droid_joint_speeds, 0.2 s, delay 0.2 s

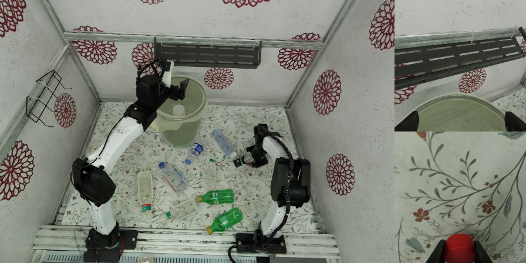R joints -1 110 74 -54 -3 -113, 349 -306 34, 4 4 -100, 92 38 5, 29. L joints -24 110 108 -4 1 -1, 541 59 391, 90 -42 -11, -42 -91 1, 89. Camera -92 -26 956, 56 0 -83, 2 -100 2

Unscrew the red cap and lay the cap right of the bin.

[0.00, 0.00, 0.00, -0.01, 0.00, 0.00, 0.43, 0.00, -0.01, 0.00, -0.01, 0.00, 0.01, 0.04]
